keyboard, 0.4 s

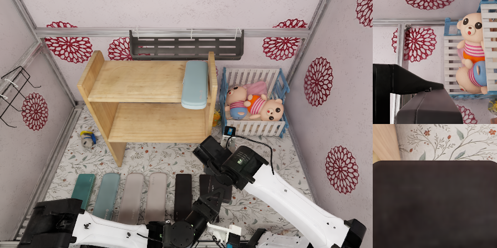R 118 628 355, 13 79 60, 98 0 -21, 69. L 94 631 247, 66 1 75, -1 100 0, 26. Camera 883, 0 77 64, 100 0 0

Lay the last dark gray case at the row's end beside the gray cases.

R> x41 L> x26
